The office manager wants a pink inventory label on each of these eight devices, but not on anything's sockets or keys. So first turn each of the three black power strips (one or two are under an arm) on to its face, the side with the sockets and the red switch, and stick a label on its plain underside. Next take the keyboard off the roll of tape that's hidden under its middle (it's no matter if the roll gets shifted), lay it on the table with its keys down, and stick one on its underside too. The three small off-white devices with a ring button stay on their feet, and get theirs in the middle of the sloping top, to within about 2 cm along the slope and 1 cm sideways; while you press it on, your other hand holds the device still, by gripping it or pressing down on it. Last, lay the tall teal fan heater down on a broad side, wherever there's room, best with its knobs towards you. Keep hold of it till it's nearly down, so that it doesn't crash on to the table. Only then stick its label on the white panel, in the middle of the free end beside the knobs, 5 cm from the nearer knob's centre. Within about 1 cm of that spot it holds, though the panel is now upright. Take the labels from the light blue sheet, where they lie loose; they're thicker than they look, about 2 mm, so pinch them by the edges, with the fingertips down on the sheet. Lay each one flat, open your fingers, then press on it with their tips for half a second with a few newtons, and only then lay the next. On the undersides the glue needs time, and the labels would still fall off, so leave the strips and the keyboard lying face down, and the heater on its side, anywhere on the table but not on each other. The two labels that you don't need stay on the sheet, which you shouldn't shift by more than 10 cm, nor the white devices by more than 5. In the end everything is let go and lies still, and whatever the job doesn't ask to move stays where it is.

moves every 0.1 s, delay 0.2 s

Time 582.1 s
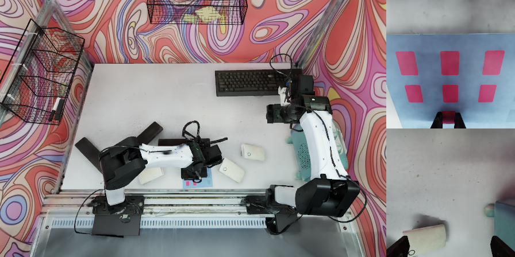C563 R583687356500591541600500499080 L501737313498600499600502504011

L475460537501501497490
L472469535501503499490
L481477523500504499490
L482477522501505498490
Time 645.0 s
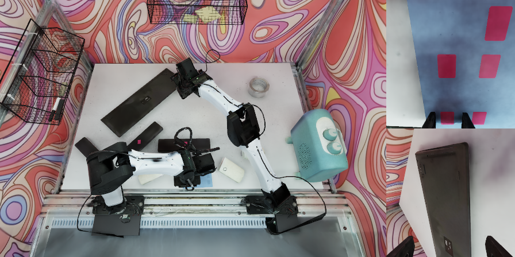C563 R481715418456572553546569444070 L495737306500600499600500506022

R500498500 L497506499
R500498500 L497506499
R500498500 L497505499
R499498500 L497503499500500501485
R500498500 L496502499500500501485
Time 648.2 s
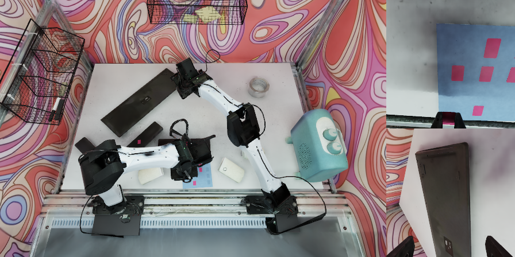C563 R481715418456572553546569444070 L491730313500600499600500509011

L475480532500507499490
L475478535501507498490
L476477537502507498490
L476477536502507498490
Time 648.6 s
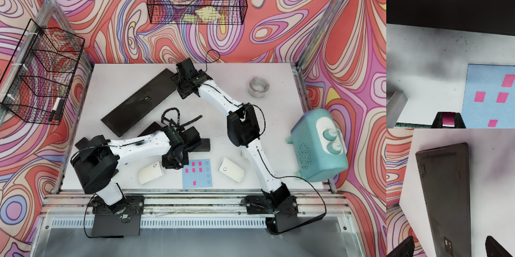C563 R481715418456572553546569444070 L482727323498600498600502509011

L475477536502507498490
L481481527501507498490
L481483526501507499490
L479485528500507499490
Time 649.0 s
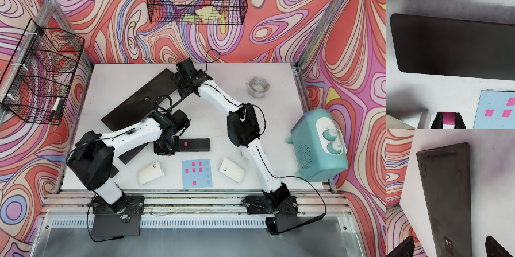C563 R481715418456572554546569444070 L475724336499600498600501508011

L475485534500506500490
L479488528500505500490
L480490526500506500490
L478491528500507500490
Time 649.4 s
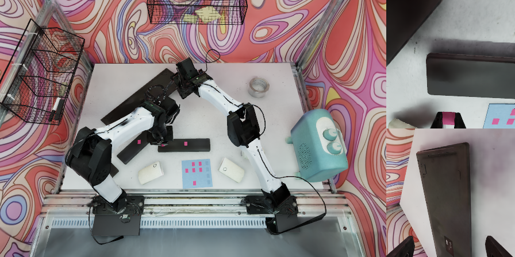C563 R481715418456572554546569444070 L468721346500600499600500506011

L475491535500506500490
L479491529500505499490
L480492527500506499490
L479494528500506499490
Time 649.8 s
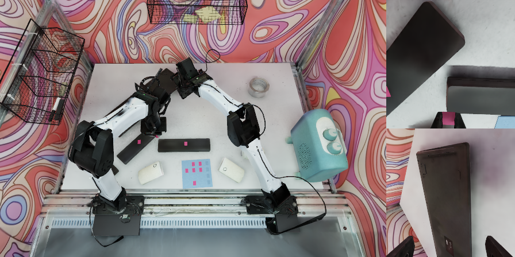C563 R481715418456572554546569444070 L461720356500600499600500505011

L475495534500505499490
L480495528501504499490
L480495527501505499490
L479495529501505499490
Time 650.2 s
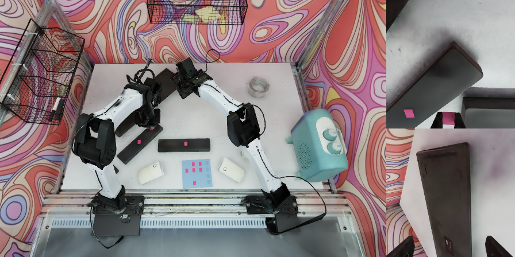C563 R481715418456572554546569444070 L454721366500600498600501503011

L475495536501505499490
L478496529500504500490
L479496527500505500490
L479495527500505500490
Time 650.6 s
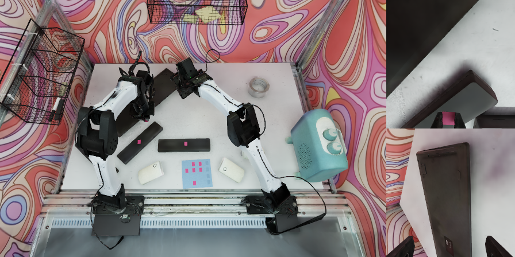C563 R481715418456572554546569444070 L448722376500600499600500502011

L476495533500505499490
L477495526500503499490
L478498523499504499490
L481499519499504500490
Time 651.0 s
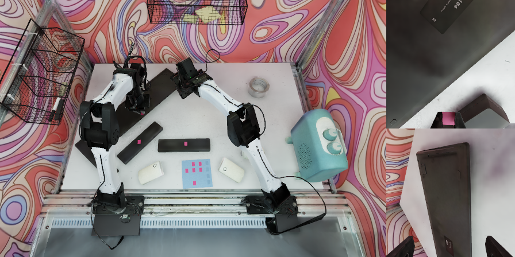C563 R481715418456572554546569444070 L441723387500600500600500500011

L483499522499504500490
L483500518499503500490
L486498513499503499490
L489499508
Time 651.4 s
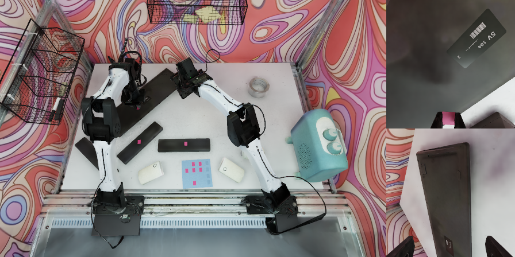C563 R481715418456572554546569444070 L436725395499600499600501499011

L492501505
L494502504
L495502504
L495502506
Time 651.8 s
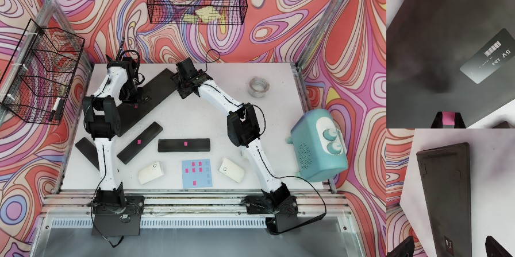C563 R481715418456572554546569444070 L433727397499600498600501498011

L494502508
L494502509
L495499508503501499490
L496496507503501499490
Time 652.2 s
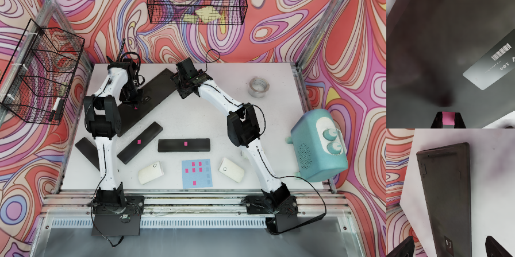C563 R481715418456572554546569444070 L433730397499600496600501497011

L496494507503501499490
L497494505
L497494505
L496494505
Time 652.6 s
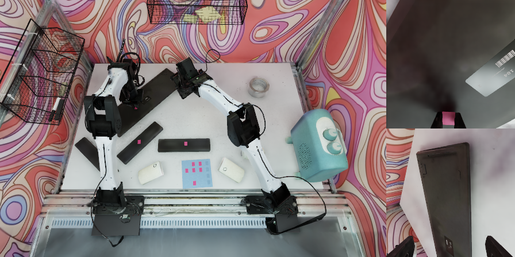C563 R481715418456572554546569444070 L432730398499600496600501497011

L497494505
L499495504
L501497501
L502499499
